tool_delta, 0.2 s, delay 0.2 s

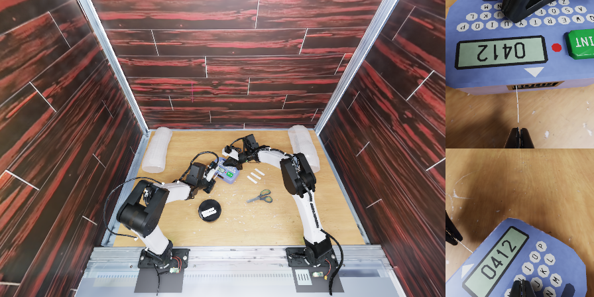R 10 817 560, -86 51 -2, 0 3 100, 0. L -60 841 471, 43 72 54, 78 0 -62, 0. Camera 876, 0 77 63, 100 1 0

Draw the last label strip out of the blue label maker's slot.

R471495506500493506500 L464506472499497500500
